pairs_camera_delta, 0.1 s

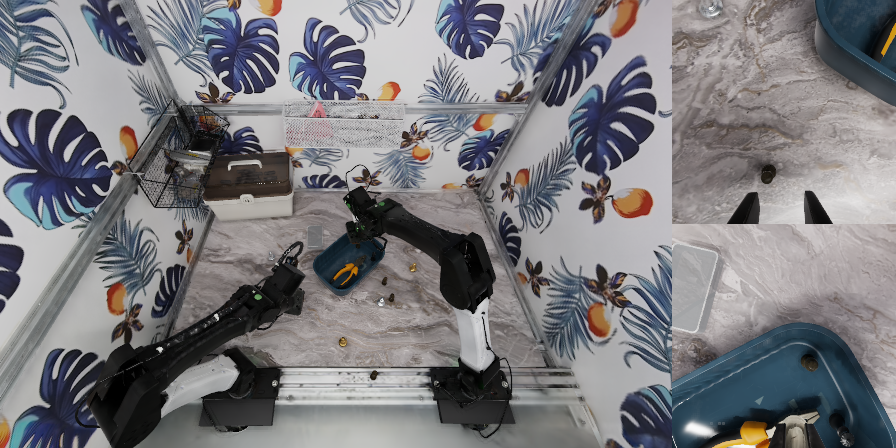R 75 36 933, -13 24 96, 96 -22 18, 11. L -129 214 830, 12 13 98, 98 14 -14, 28. Camera 875, -1 -63 -78

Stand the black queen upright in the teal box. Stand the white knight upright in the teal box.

R: position x=+0 y=+12 z=+23 rotation rx=-0.6 ry=+2.2 rz=+1.6 grip=-11 | L: position x=-13 y=+8 z=+12 rotation rx=+1.3 ry=-3.2 rz=-3.8 grip=+1
